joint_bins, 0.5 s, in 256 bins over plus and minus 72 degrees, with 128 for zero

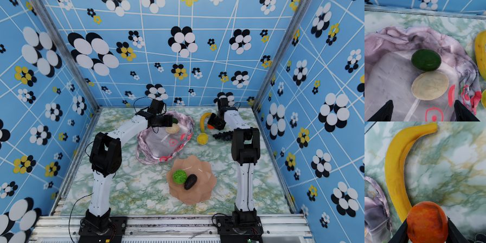R joints 3 133 111 -43 -12 30, 544 -242 51, 38 23 -90, -34 -87 -36, 43. L joints -26 126 107 -32 1 -22, 517 49 114, 54 -28 -79, -14 -96 24, 80. Camera -116 -48 888, 64 0 -77, 0 -100 0

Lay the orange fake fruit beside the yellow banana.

128 129 126 132 128 128 0 128 132 132 128 128 128 219
